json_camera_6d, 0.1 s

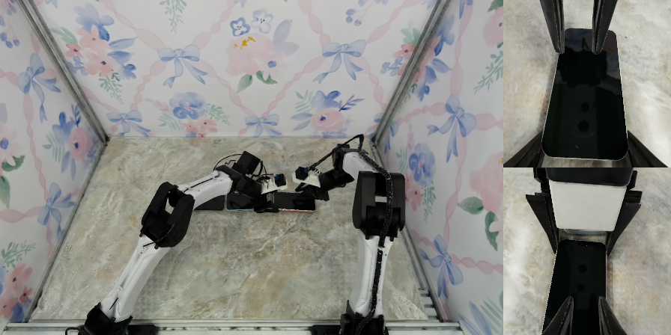R 166 88 977, -74 40 54, -2 -82 58, 26. L 83 119 1009, 75 43 51, -1 77 -64, 74. Camera 872, 0 -63 -78
{"right": {"position": [0.166, 0.088, 0.977], "rotation": [-0.674, -0.414, -0.612, -0.022, -0.817, 0.576], "gripper": 0.026}, "left": {"position": [0.083, 0.119, 1.009], "rotation": [0.665, -0.471, -0.580, -0.009, 0.772, -0.636], "gripper": 0.074}}

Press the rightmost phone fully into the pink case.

{"right": {"position": [0.157, 0.109, 0.989], "rotation": [-0.641, -0.470, -0.607, -0.040, -0.768, 0.639], "gripper": 0.000}, "left": {"position": [0.083, 0.119, 1.009], "rotation": [0.665, -0.471, -0.580, -0.009, 0.771, -0.636], "gripper": 0.067}}
